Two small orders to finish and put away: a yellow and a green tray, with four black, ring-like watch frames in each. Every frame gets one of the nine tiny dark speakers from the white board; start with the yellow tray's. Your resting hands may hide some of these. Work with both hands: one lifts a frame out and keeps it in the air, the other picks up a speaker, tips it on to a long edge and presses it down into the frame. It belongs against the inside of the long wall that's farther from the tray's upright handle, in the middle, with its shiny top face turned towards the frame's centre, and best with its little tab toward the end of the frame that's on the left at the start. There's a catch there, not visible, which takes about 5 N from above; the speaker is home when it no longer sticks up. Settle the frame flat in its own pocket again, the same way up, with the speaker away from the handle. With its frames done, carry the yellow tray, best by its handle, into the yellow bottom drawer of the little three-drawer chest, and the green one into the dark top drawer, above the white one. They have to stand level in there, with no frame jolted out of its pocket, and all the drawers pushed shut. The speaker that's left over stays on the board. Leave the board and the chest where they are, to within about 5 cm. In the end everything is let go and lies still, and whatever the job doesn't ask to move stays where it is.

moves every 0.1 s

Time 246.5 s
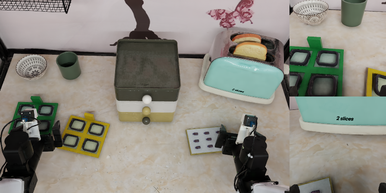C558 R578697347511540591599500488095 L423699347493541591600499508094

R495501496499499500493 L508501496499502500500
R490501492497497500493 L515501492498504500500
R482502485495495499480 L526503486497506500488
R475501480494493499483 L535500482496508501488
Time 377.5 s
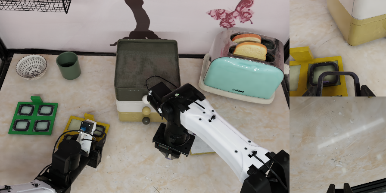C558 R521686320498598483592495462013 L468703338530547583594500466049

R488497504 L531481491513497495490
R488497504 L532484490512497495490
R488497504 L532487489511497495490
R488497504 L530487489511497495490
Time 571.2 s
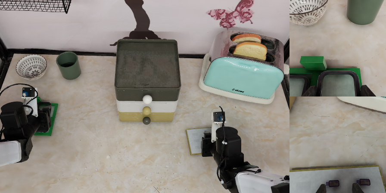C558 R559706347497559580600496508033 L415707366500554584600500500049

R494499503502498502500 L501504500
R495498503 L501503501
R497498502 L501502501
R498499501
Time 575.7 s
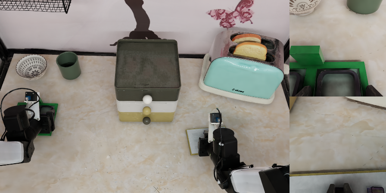C558 R557711349494557582600497509013 L415714366501555583600499499061

R501485497496501500490 L498481499
R501476495493503501490 L496474498
R499466492489505502490 L487474499
R497461492487506502490 L478478500
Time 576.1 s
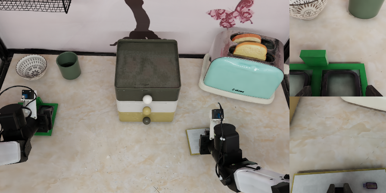C558 R556703348495562579600500507013 L412710365500555583600500500061

R492468483481508502490 L472485500500503500500
R489478473476509502490 L471486503500505500500
R485487465472510502490 L474486505501506500500
R487490462472511501490 L479488505502507500500
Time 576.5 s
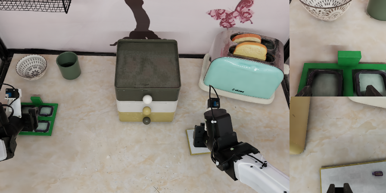C558 R549694345495574567600505502013 L401707365499555583600500501061

R495493468478510500490 L489493504501507499500
R498494471481510499490 L495498504500506499500
R500495474483509499490 L499502504499506499500
R497492478485508499490 L499503504499505499500
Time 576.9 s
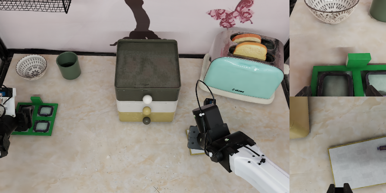C558 R545692339498585553600506494013 L398707365501555584600500498061

R497491483488507499490 L498502504500504499500
R499494485490506499490 L497501504500503499500
R500495486491505499490 L499501505500503499500
R500494488492504499490 L499500505501503499500
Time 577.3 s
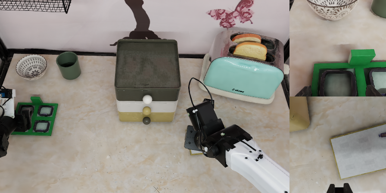C558 R543690336500589545599506488013 L397708365502556583600500497061

R498492490492503499490 L500501505
R497491490493503500490 L499502505
R497492491494502500490 L499500506
R499494492495502500490 L499498506
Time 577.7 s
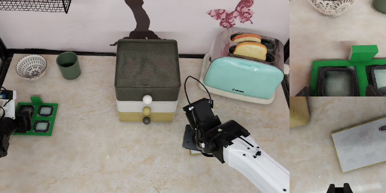C558 R542689334502591541599505485013 L397711365503557582600499497061

R500495494496501500490 L500495506502502500500
R500495496 L500494506502502500500
R500494497 L500494506502502500500
R500494498 L500494506502502500500
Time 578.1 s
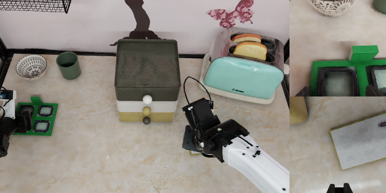C558 R542689333502592539599505484013 L397710365503556583600500497061

R500493498 L500495505
R500494499 L500497503
R501497498
R501499498
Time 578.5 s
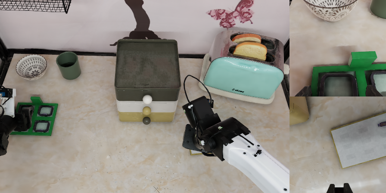C558 R542688333502592538599505484013 L397709366504555583600500495061

hold
hold
hold
hold
R495497494495502501490 L500505500
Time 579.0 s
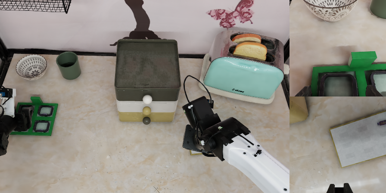C558 R542688333502593537599504484013 L397709366504555583600500495061

R490495488490504502490 L499508501
R483494481483507503490 L499511501
R481498474478509503490 L499509502
R482501467474510503490 L499505502
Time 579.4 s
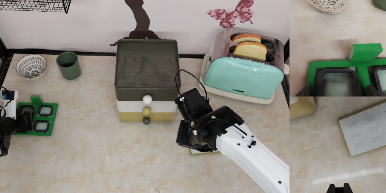C558 R536684331499597526597507478013 L397713366505557582600498495061

R485502464473510502490 L499503502
R492503469478508501490 L499500502
R493503472480507501490
R494503474481507500490
